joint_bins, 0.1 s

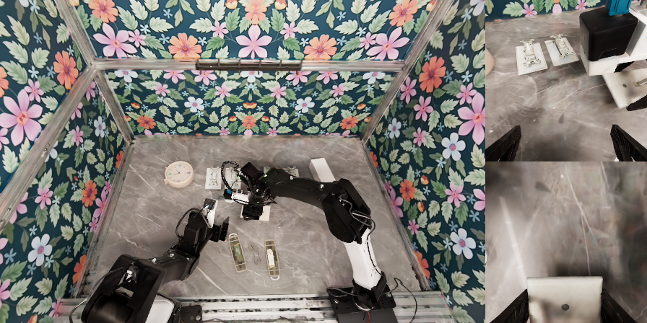R joints 42 125 94 -45 -7 -32, 335 23 42, 8 26 -96, 96 -26 1, 66. L joints -28 79 14 36 -2 -3, 303 148 79, 79 -38 -49, -43 -90 1, 91. Camera -108 106 923, 61 -8 -79, -11 -99 2

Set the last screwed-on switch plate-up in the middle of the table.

128 128 127 129 128 129 71 128 128 128 128 128 128 255
